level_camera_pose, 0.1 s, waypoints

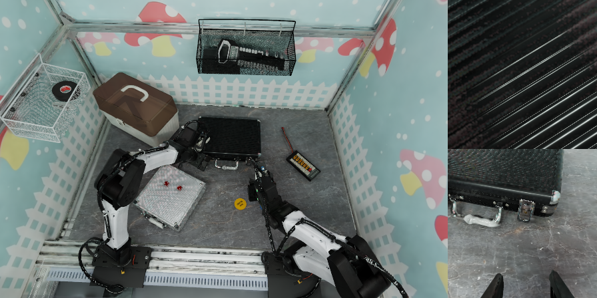R 143 856 390, -14 58 80, 99 0 17, 40. L -97 926 532, 27 88 40, 82 1 -58, 97. Camera 945, 1 85 53, 100 -2 0
R536714347486558580599500517040 L476732383527588540582501442097

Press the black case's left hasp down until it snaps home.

R536714347486558580598500517040 L476732382527588539582500443098
